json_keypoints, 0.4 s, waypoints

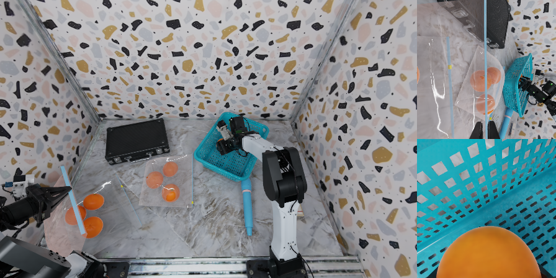R 517 -155 53, 49 30 -82, 51 -86 0, 70. L 206 385 220, 75 -45 -49, 31 -41 86, 3. Camera -57 -55 792, 64 -2 -77, -1 -100 2
{"right": {"points": [457.5, -190.5, 151.3, 493.5, -116.1, 53.3, 539.9, -193.6, 53.1]}, "left": {"points": [116.2, 439.0, 278.2, 209.2, 379.9, 229.4, 202.1, 389.4, 209.8]}}

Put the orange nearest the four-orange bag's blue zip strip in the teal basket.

{"right": {"points": [456.6, -196.7, 138.1, 493.5, -123.4, 40.1, 538.0, -199.3, 39.6]}, "left": {"points": [116.3, 439.2, 278.2, 208.9, 380.8, 228.2, 202.7, 389.0, 211.1]}}
